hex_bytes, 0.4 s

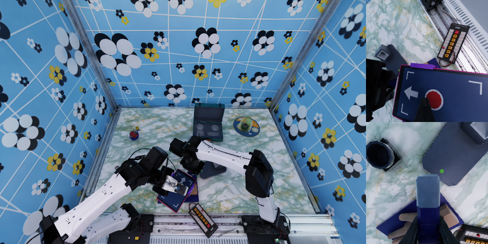R 49 788 343, 7 99 9, 81 -1 -58, 25. L -26 700 233, 64 77 -1, -39 32 -86, 0. Camera 883, 0 77 64, 100 0 0

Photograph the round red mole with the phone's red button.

8007EC867800800800FFF7AD82E876808802803FFF
